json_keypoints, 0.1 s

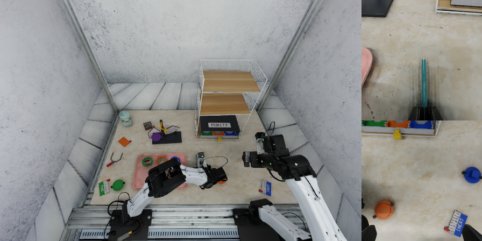R 202 -287 238, 55 0 -84, 0 -100 0, 93. L 278 -52 13, 81 13 -57, 15 -99 -2, 11. Camera -135 56 890, 66 0 -75, -1 -100 0
{"right": {"points": [136.2, -286.7, 338.1, 201.9, -230.6, 237.4, 201.5, -343.6, 237.7]}, "left": {"points": [180.6, -67.7, 82.0, 280.0, -66.8, 13.0, 275.4, -36.6, 13.6]}}

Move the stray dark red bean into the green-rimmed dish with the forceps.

{"right": {"points": [136.0, -286.7, 338.0, 201.6, -230.6, 237.2, 201.3, -343.6, 237.5]}, "left": {"points": [180.5, -67.1, 93.1, 278.7, -64.2, 23.0, 274.8, -38.3, 23.4]}}
